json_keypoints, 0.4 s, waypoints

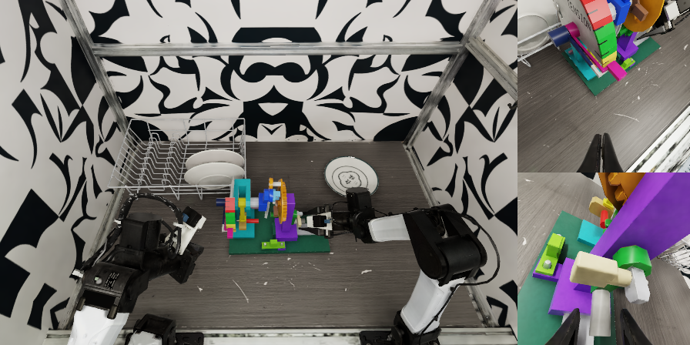R 333 -79 74, 19 91 -36, 87 1 49, 38. L 171 206 226, 52 -49 -70, -61 -79 10, 0. Camera -125 73 887, 63 -2 -78, -1 -100 1
{"right": {"points": [309.4, -188.7, 117.6, 307.8, -79.7, 59.9, 357.8, -79.1, 88.3]}, "left": {"points": [108.7, 265.0, 310.5, 164.7, 198.5, 227.1, 177.0, 214.3, 225.2]}}

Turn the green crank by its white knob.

{"right": {"points": [310.8, -188.8, 118.5, 321.7, -79.5, 68.4, 345.5, -79.1, 82.0]}, "left": {"points": [109.3, 265.1, 310.3, 165.2, 198.8, 226.7, 177.4, 214.5, 224.8]}}
